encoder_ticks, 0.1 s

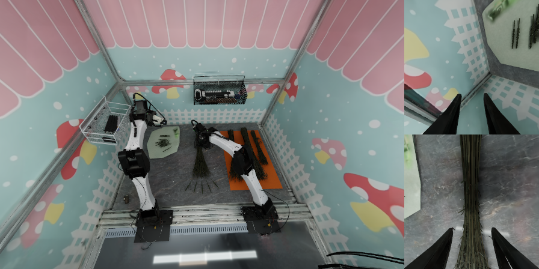R joints 39 137 126 -58 4 38, 439 26 83, 32 16 -93, 1 -99 -16, 65. L joints 6 120 121 -41 2 113, 578 365 257, 77 6 -64, -62 32 -72, 39. Camera -126 55 884, 65 -4 -76, -5 -100 2
2489,3605,3476,1389,2098,2476,65,2117,3408,3423,1582,2070,3336,39

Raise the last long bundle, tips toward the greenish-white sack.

2491,3599,3470,1398,2105,2477,66,2117,3408,3423,1582,2070,3336,39
